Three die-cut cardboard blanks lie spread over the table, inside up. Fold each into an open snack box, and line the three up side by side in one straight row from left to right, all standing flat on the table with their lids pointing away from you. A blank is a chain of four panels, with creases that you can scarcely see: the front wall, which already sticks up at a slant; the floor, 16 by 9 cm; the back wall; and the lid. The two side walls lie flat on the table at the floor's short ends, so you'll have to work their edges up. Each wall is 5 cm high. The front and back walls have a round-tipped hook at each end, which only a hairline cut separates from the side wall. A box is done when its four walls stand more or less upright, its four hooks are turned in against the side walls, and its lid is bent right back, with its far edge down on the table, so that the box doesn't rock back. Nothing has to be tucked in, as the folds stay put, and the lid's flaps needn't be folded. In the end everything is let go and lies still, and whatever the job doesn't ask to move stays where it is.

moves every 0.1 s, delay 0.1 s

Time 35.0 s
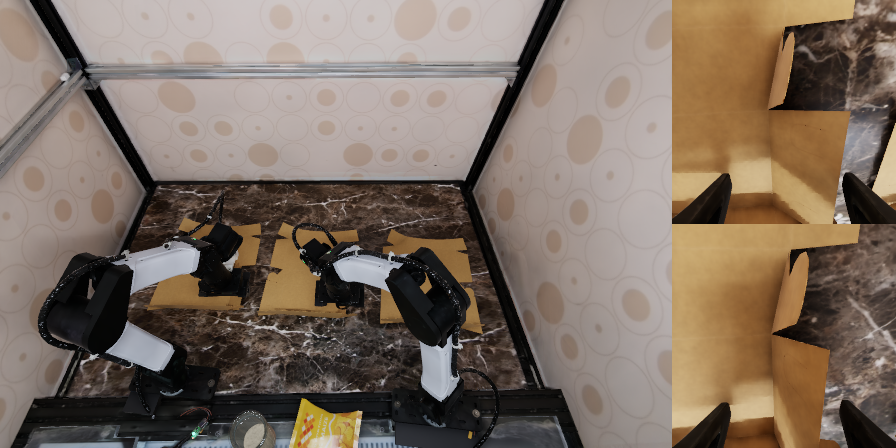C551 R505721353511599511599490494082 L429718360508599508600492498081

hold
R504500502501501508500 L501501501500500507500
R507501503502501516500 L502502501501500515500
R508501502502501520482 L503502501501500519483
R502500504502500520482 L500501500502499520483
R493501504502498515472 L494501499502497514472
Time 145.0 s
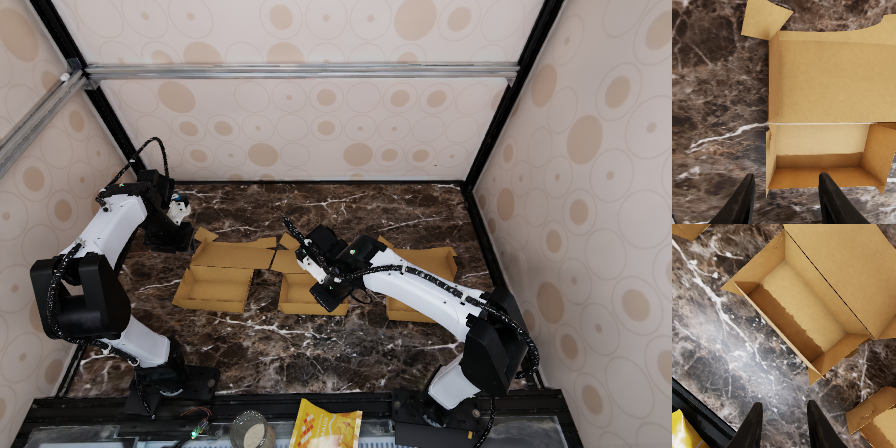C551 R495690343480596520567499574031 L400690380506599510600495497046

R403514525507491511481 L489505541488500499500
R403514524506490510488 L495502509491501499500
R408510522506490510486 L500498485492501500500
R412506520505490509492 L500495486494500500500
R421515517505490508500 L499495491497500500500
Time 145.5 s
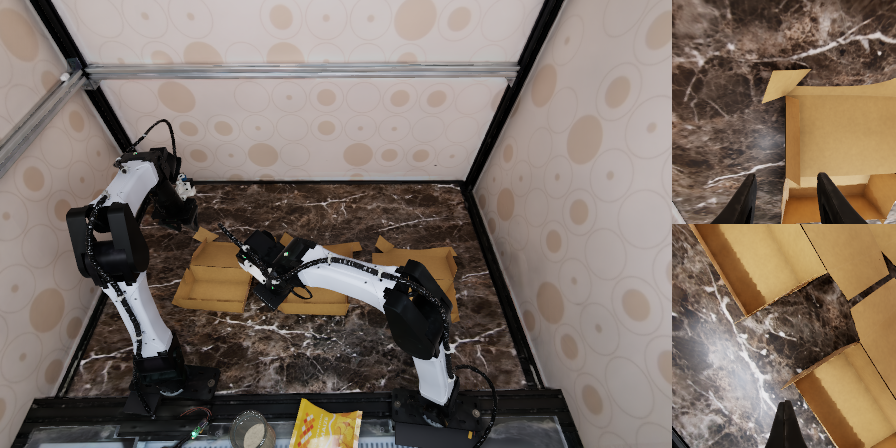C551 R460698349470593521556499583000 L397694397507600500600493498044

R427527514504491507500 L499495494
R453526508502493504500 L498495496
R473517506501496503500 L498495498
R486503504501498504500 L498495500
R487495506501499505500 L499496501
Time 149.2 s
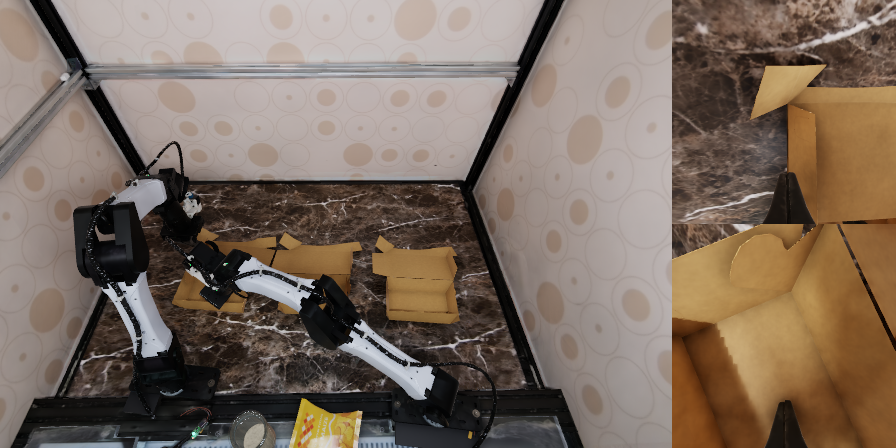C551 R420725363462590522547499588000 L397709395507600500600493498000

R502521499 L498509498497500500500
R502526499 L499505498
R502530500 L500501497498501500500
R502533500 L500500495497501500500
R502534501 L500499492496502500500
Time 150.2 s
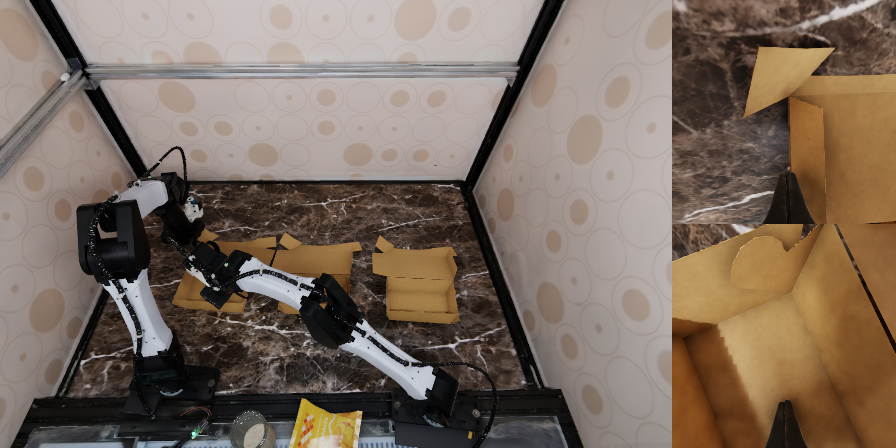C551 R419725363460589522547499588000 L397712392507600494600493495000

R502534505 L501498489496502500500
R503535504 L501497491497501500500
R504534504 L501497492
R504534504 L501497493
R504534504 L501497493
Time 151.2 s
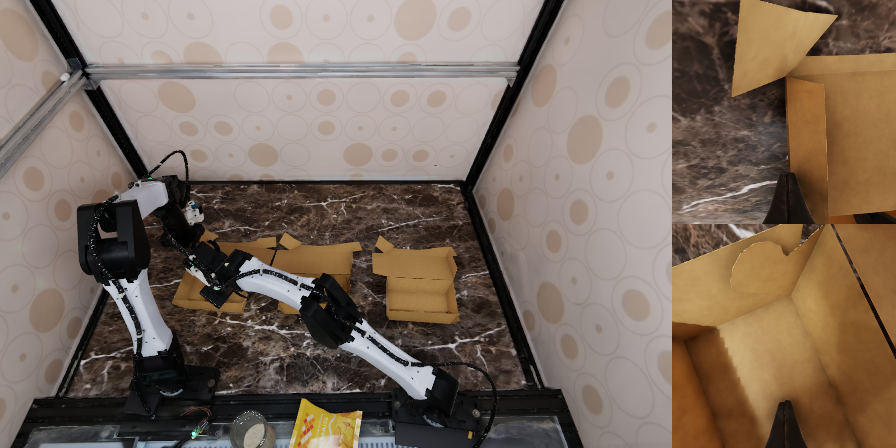C551 R419725363459589522547500588000 L397712389506599489600493493000

R504534504500500497500 L500496502
R504534504500500497500 L500497502
R504534504500500497500 L500498502
R504534504500500497500
R504534504500500497500
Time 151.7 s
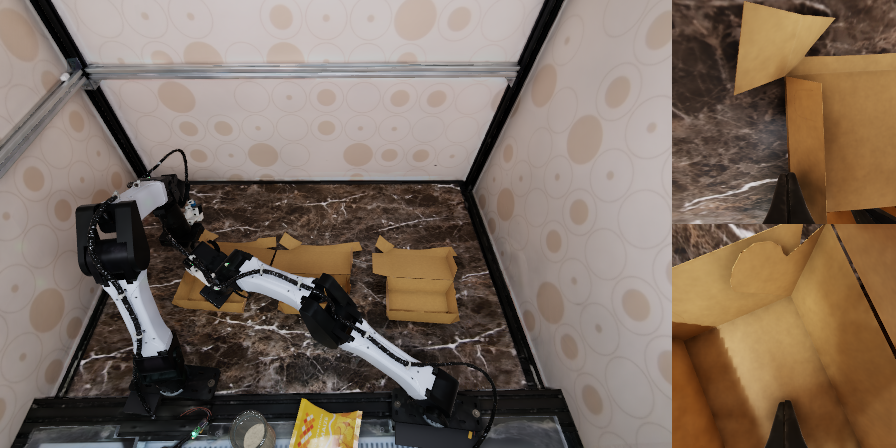C551 R419725363459589522547500588000 L397711389506599490600493493000

R504534504
R504534504500500497500 L500490504502499500500
R504534504500500497500 L501481508503497500500
R504534504500500497500 L503474514506496500516
R504534504500500497500 L505471519509494499516
R504534504500500497500 L508482514506495499540
R504535504500500497500 L513492509503496499529
R504535504500500497500 L513507505501498498518
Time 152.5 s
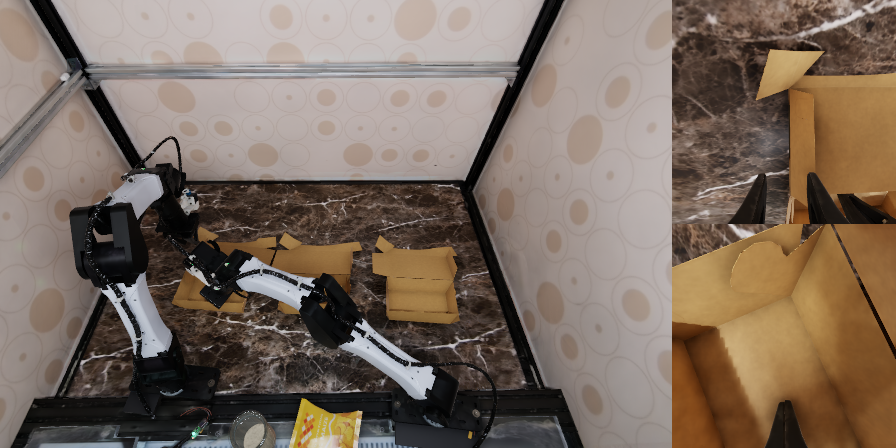C551 R419725363459589522547500588000 L397704393505600497600495497036

R504535504500500497500 L510516504
R504535504500500497500 L505523504
R504535504500500497500 L503527504
R504534504500500497500 L503523506
R504534504500500497500 L503520506
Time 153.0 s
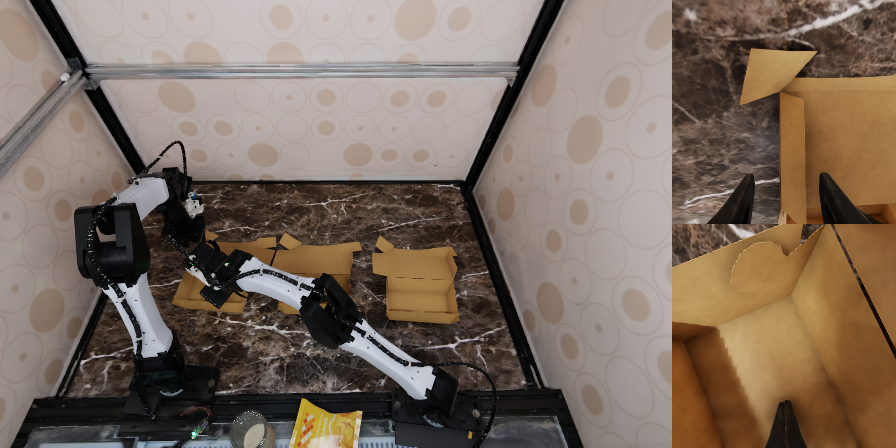C551 R419725363459589522547500588000 L399707393505600497600494497047

R504534504 L502516506500498499488
R504535504500500497500 L501514505499498499488
R504534504500500497500 L499513504499498498480
R504534504500500497500 L497513504498498498486
R504534504500500497500 L496513504498499498480
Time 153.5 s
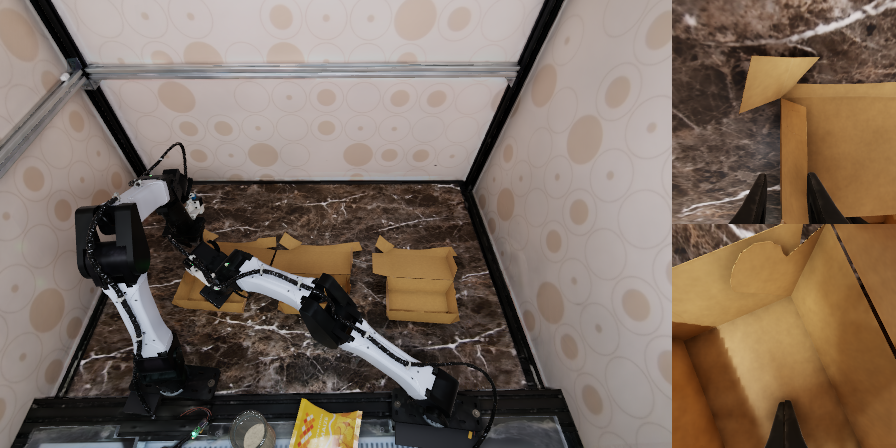C551 R419725363459589522547500588000 L399709393505600499600495497025

R504534504500500497500 L495513504498499499487
R504534504500500497500 L495512504499499499484
R504534504500500497500 L496511505499500499491
R504534504 L498510505
R504534504500500497500 L499510505
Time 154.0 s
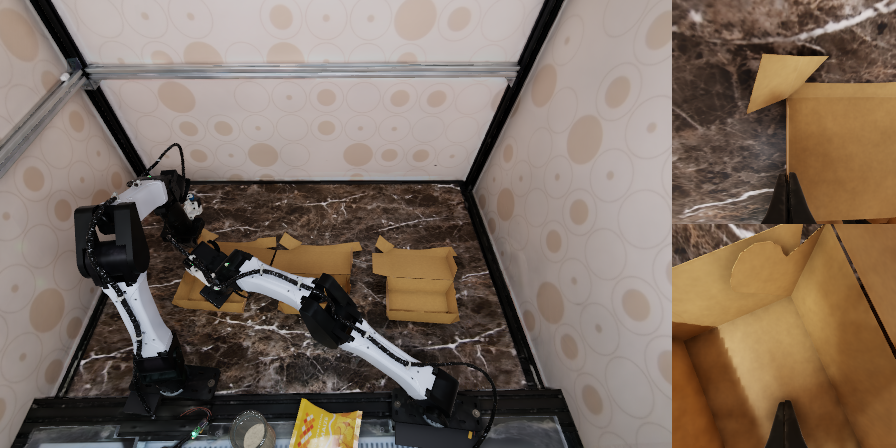C551 R419725363459589522547500588000 L397709393505600499600495498001

R504534504500500497500 L499510504
R504535504500500497500 L499510504
R504534504500500497500 L500510501497501499499
R504535503500500497500 L500509499497501499499
R505535503499500497500 L500508495495502500499
R506535502499500496500 L500508492494502500499
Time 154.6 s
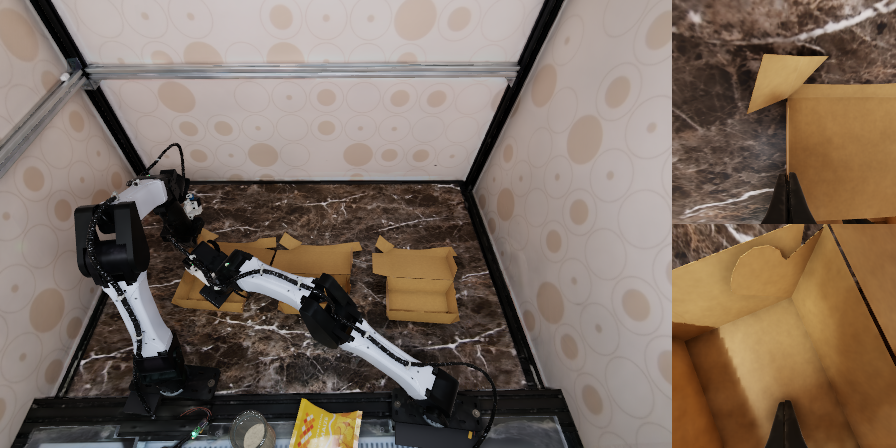C551 R418725364459588522547500588000 L397709393506600498600494497001

R506534502499500496500 L500508489494503500499
R506534501499500496500 L500507486493504500499
R507534500499500495500 L500507486493503500499
R507534500499500495500 L501508486493503500499
R506534500499500495500 L501508486493503500499
R507534500499500495500 L500508486493503500499
R507534501499500495500 L500507486493503500499
R507534501499500495500 L501508486493503500499
R507534500499500495500 L501507486493503500499
R506534500499500495500 L501507487493503500499
R507534501499500495500 L501502487493503500499
R507534501499500495500 L501497487494503500499
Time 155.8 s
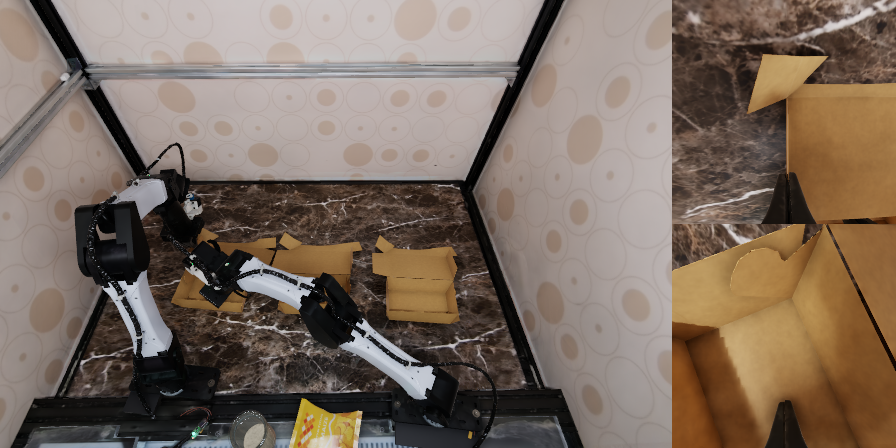C551 R418725364458588522547500588000 L397709393506600497600494497001

R507534500499500495500 L500495485494503500499
R508534500498500495500 L500494484494502500499
R508534499498500494500 L500494485495502499499
R509534499498500494500 L500495485495502500499
R509534499498500494500 L501495486496502500499
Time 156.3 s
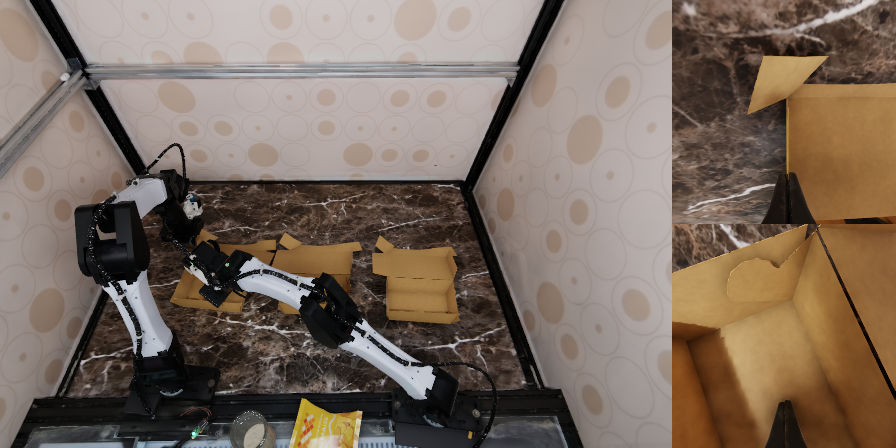C551 R417725364457587523547500588000 L397709392506600495600494496001

R509534499498500494500 L501495486496501500499
R509534499498500494500 L501495486496501500499
R509534499498500494500 L501495487496501500499
R509534499498500494500 L501495487496501500499
R509534499498500494500 L501495487496501500499
R509534499498500494500 L501495487496501500499
R510534499498500494500 L501496488497501500499
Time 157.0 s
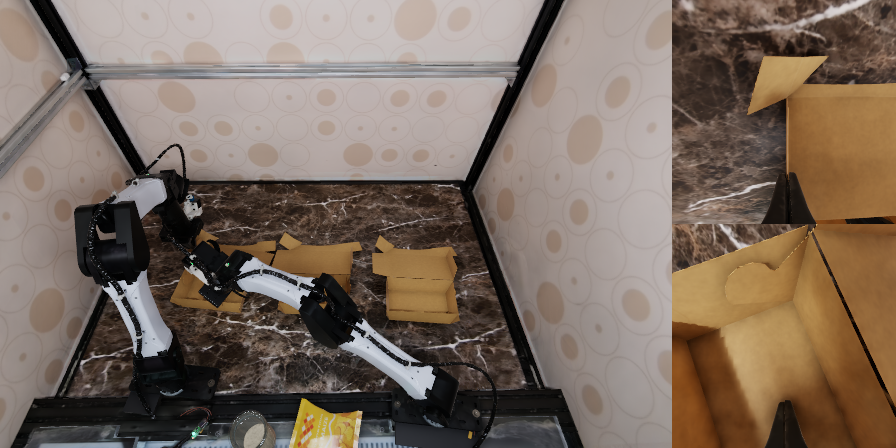C551 R417725364457587523547500588000 L397709392506600494600494495001

R510534498498500493500 L501496489497501500499
R511534498498500493500 L501496490
R511534498498500493500 L502496492
R511534498498500493500 L502496492
R512534498498500493500 L502496492
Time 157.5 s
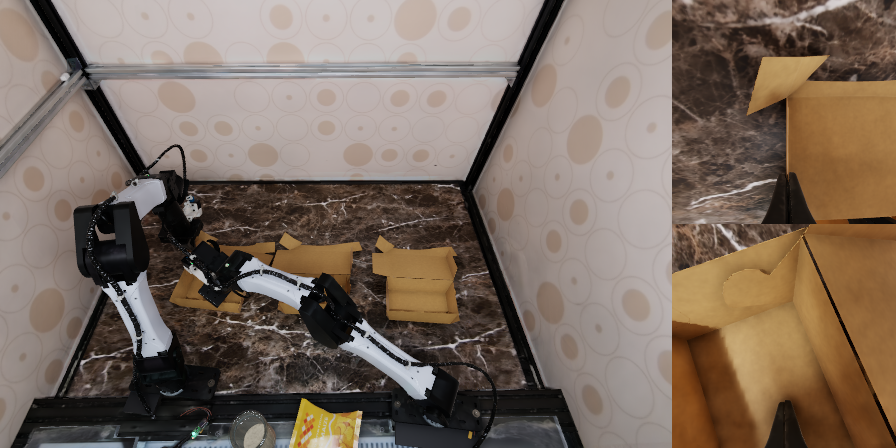C551 R417725364456587523547501588000 L396709391505600494600495494001

R512535498498500492500 L502496493
R513535499498500492500 L502496493
R513534499498500492500 L503496494
R514535499498501492500 L503497494
R514535499498501491500 L503497495
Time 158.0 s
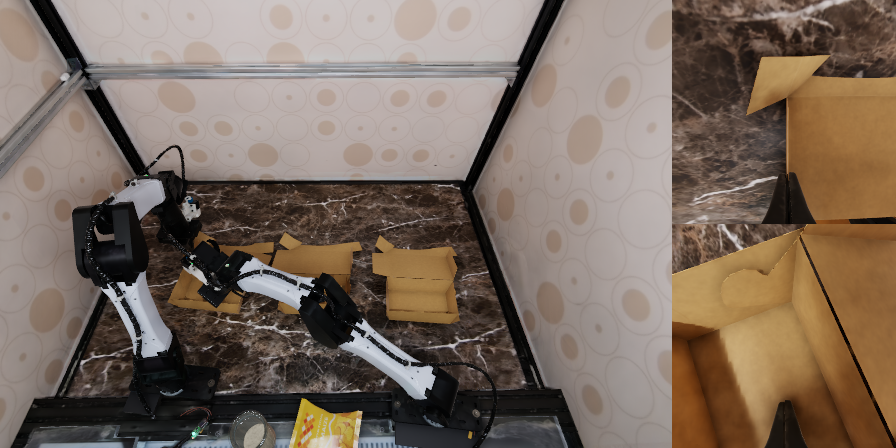C551 R416725364455586522546502589000 L395709390504600493600495495001

R515535499498501491500 L503498495
R515535499498501491500 L503498495
R515535499498501491500 L503498495
R515535499498501491500 L503499495
R514533499499501492500 L502502496496500498499
R513530499499501492500 L501505497495500499499
R512529499499501493500 L501505497495500499499
R511528499499501494500 L501507497495500499499
R511527499500501494500 L501508497495500499499
R511527498500501494500 L501509497495500499499
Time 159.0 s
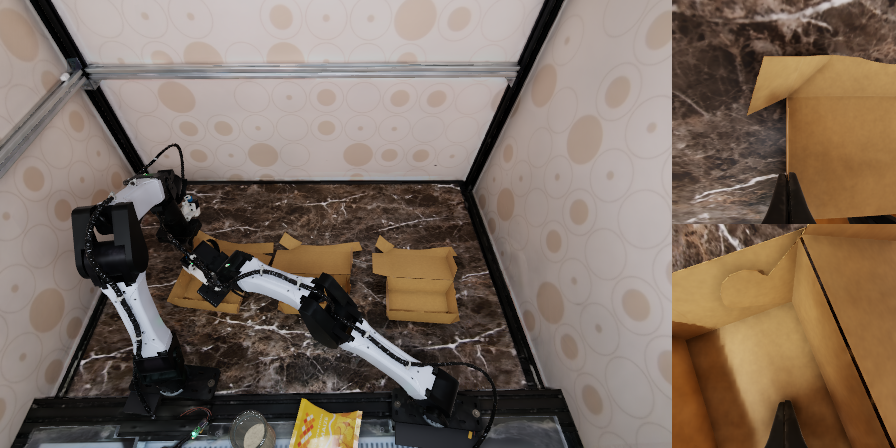C551 R416724364454586523546502589000 L395708390504600494600495495001

R510523498500501494500 L501507498495500499519
R509520498500501495500 L500505498495500499519
R509507497500501495500 L499494504497499499527
R509496496500501495500 L495484522506497501515
R516478492499501494500 L493474531510497503518
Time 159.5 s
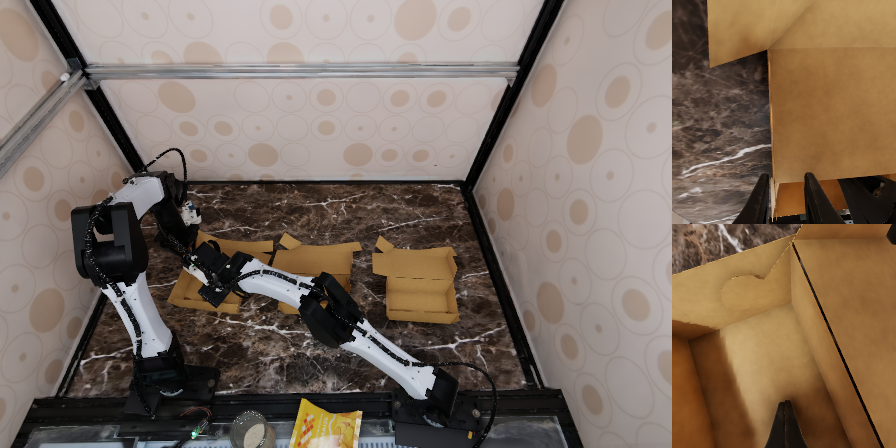C551 R416725364453585523546501589000 L397704382508598479599490493029

R524461489499501493500 L492470532511497503511
R534439484499501492500 L492481531511496503505
R539419481499501493500 L492493530511496503500
R536406481500501497500 L492504528510496504500
R534405481500501498500 L491508531512496504500
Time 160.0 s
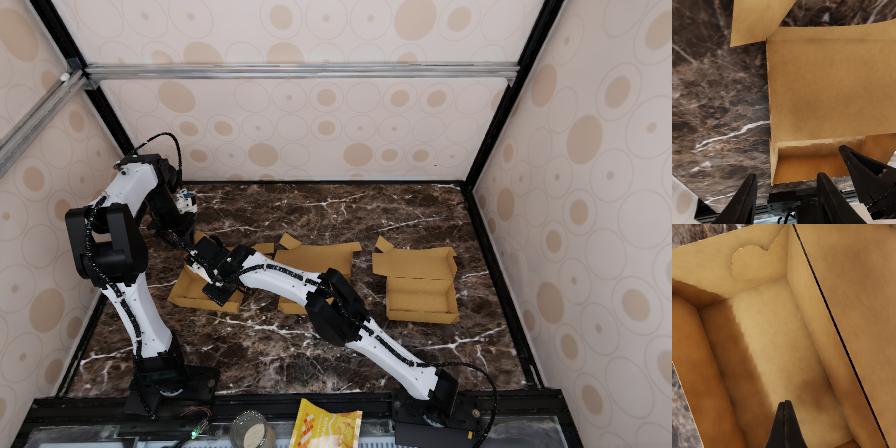C551 R424715361460589521547500588000 L398693382509597478599489493043

R532424482 L491508535513496504500
R529441483499500497500 L491509536514496504500
R544458483498503496514 L497499516522496504507
R560465483498506496513 L504489494530497504507
R576466483498509497522 L512474467539497504511
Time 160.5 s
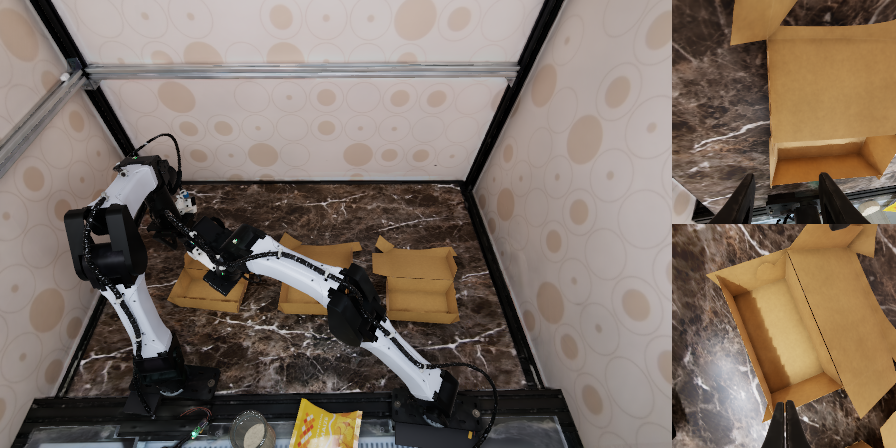C551 R435697355465592519547500588008 L398694379508598481599490494048

R576460489501512502513 L516460461547497504508
R579461493502514503520 L517460468547498503506
R583466491502515503514 L516464474543498501500
R586471488502515501520 L510479497529498500500
R589474487501515500513 L504490515518497500500
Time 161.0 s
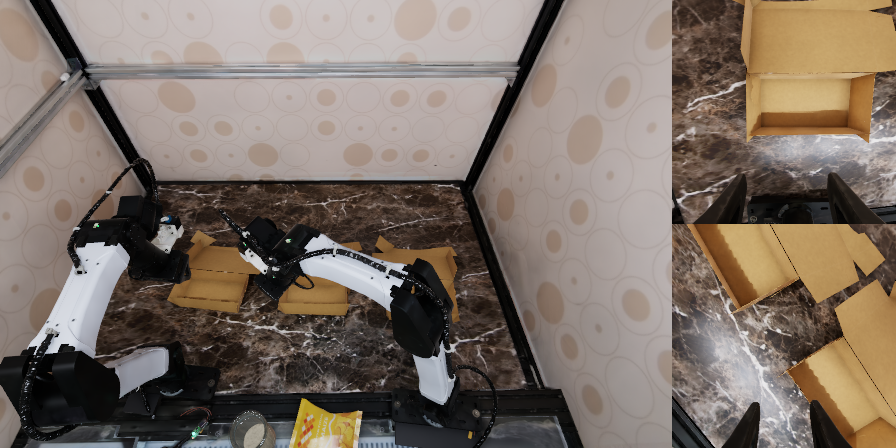C551 R468690349473594519560501580042 L405681351504597525600498492059

R586476487501514500515 L500497526510497500500
R584479485500514498509 L499500528508498500500
R580484483499512497500 L498497527510498500500
R575487481499510496500 L498495527512499501500
R552492483499506496500 L498495526511499501500
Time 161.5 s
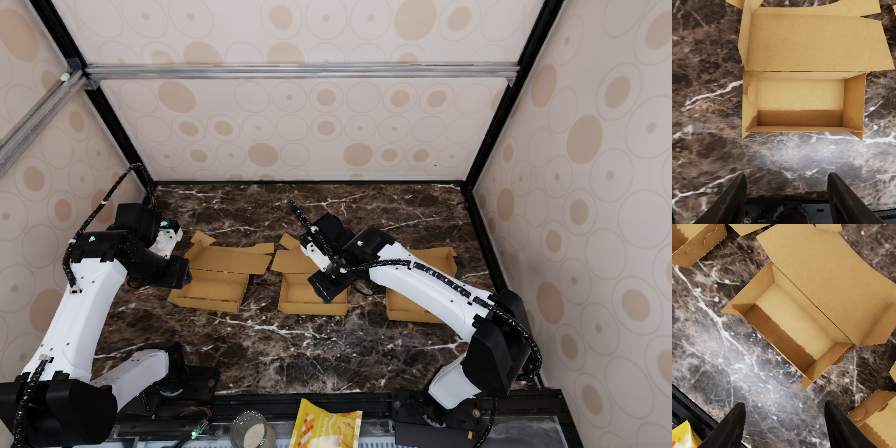C551 R500684347477594525574501567059 L406681350504596527600497493059

R530494485499502497500 L498494524511499501500
R513497489499499497500 L499493521509500500500
R509498490499498498500 L499494517508500500500
R509498490 L499495513506500500500
R508498490 L499496509504500500500
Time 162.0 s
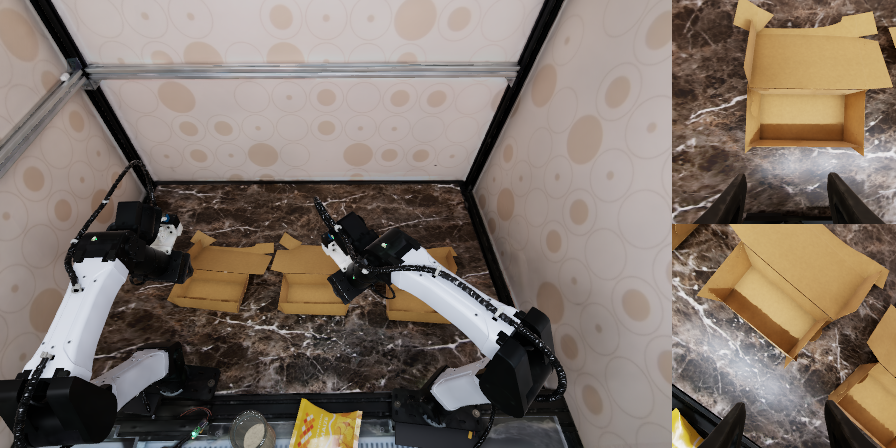C551 R508683346479594526578500563059 L406680355504594534600498494059

R507497492 L499498504
R505495495
R503497497
hold
hold
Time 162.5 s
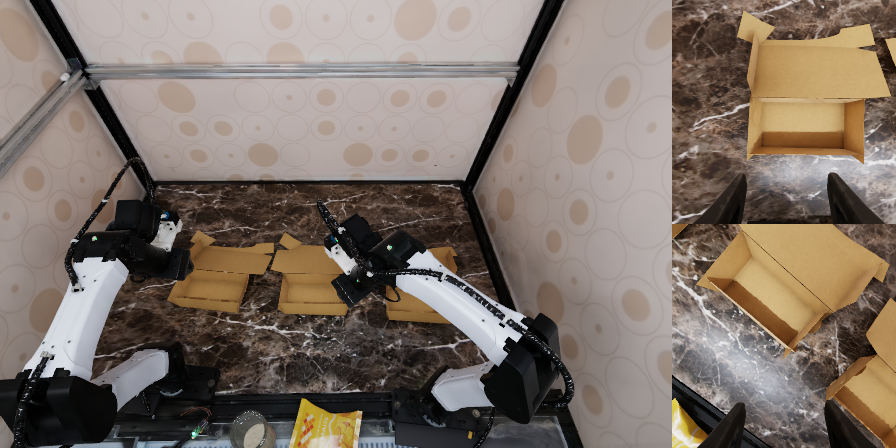C551 R511682343480595525577499564059 L406680357504593537600498494059

hold
hold
L504510502496515505485
L507520505492529510485
L510530508488546513476
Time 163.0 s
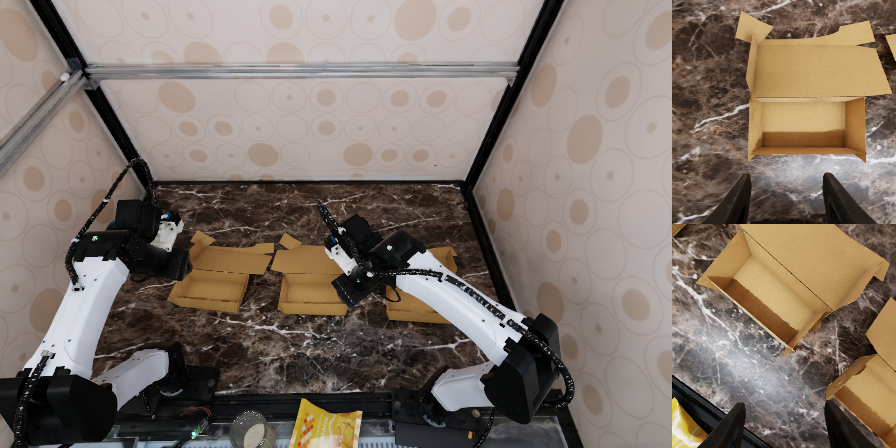C551 R511682343480595525577499564059 L406680357504594535599500488048

L512535510487556514484
L515538511488566512476
L517537512490572508484
L518536512491574504479
L518534512491573500486
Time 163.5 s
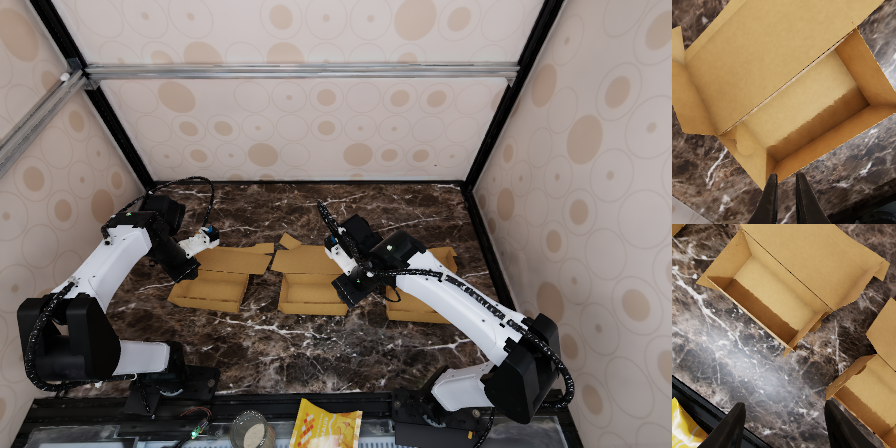C551 R511682343480595525577499564059 L408696362506599509568503426007

L518527513494568496500
L517522513496564492500
L513512508498545492500
L511504503499528494500
L509497499500515495500
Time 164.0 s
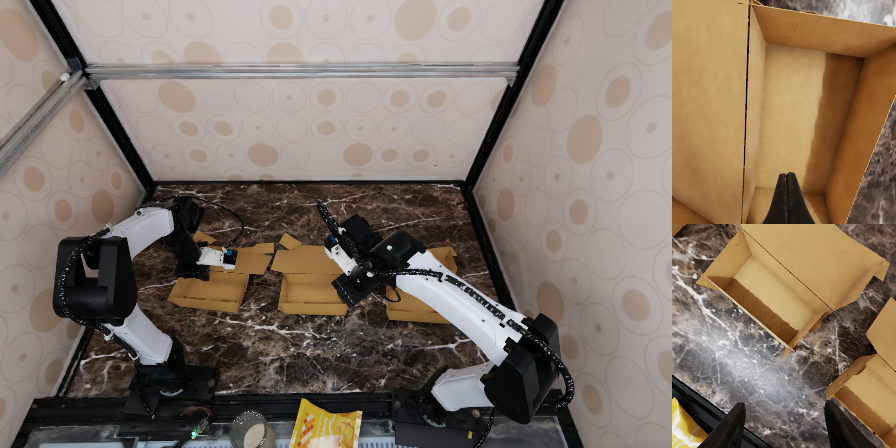C551 R511682343480595525577499564059 L411708368510599493502493400000

L508495499500508496500
L507496498499504497500
L507496498499502497500
L506497497498501497500
L504498496498500498500
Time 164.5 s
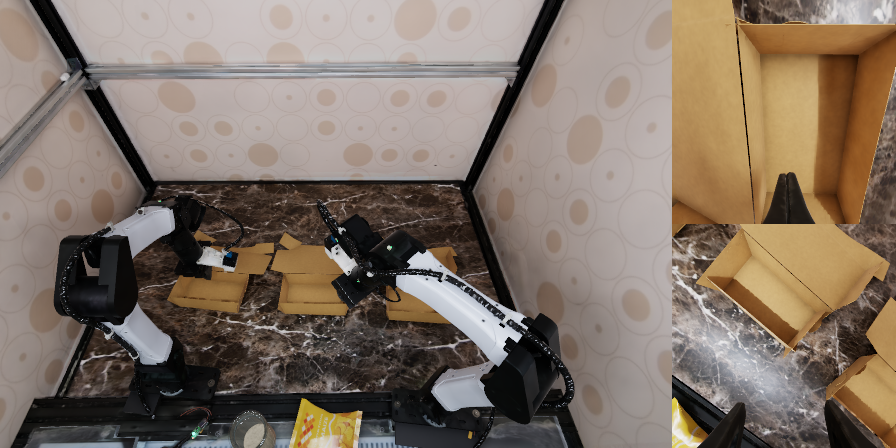C551 R511682343480595525577499564059 L413708369512599494492495400000

L502499495
L500500496
L500500497
L499500498
hold
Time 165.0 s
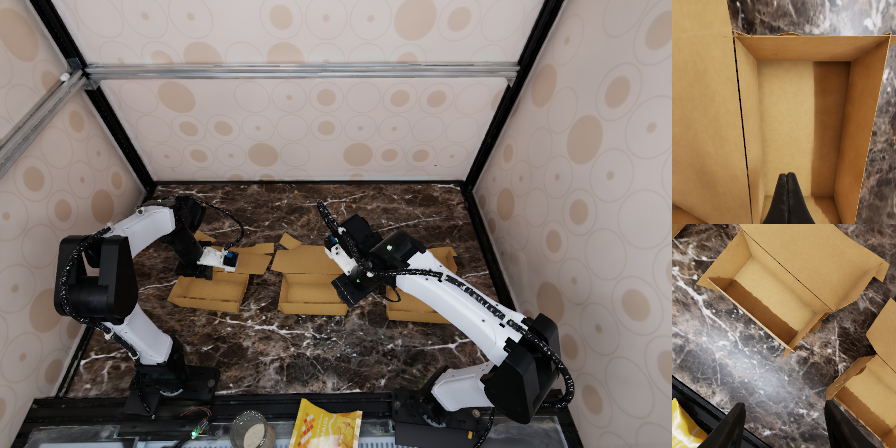C551 R511682343480595525577499564059 L414707368514599493492494401000

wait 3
L501513500
L503526500502500500500
L503536499
L503539501
L502531507
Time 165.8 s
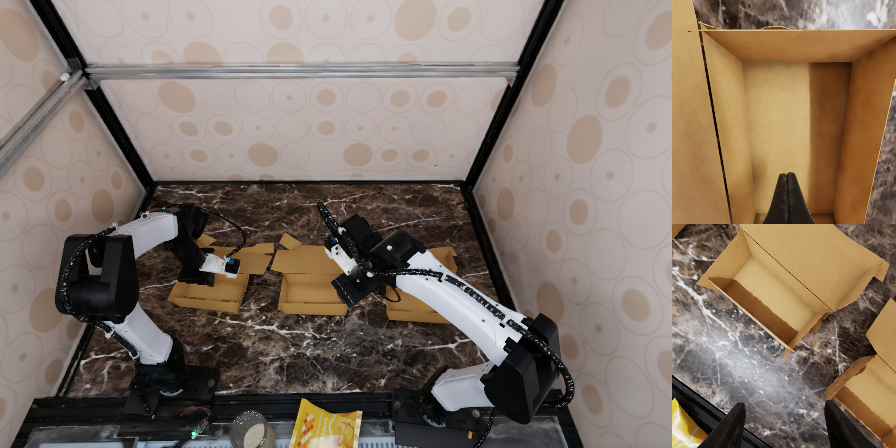C551 R511682343480595525577499564059 L414714365513599491491492401000

L502524509504499500500
L501519508503499500500
L501518505501500500500
L501517503495500501500
L501515501490500502500
